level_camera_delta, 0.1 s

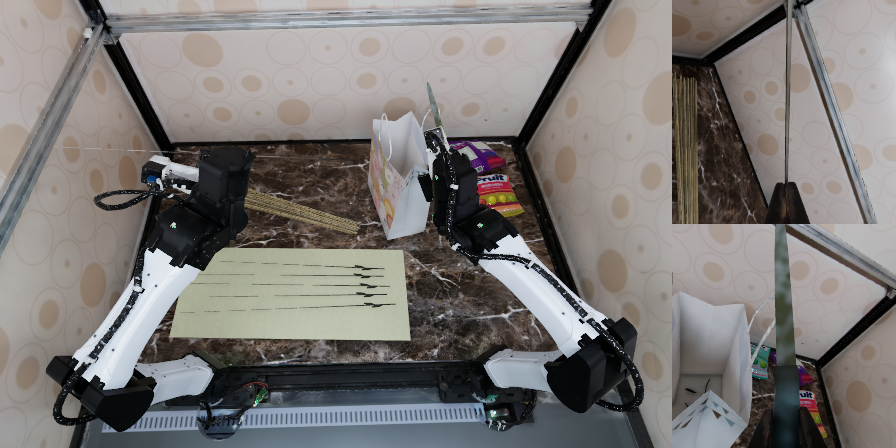R 228 636 559, 17 26 95, 90 -44 -4, 17. L -230 559 496, -36 26 89, 32 -86 38, 1. Camera 985, 0 85 53, 100 0 0

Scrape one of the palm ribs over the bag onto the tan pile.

R512494499497495498483 L500589551467513482499
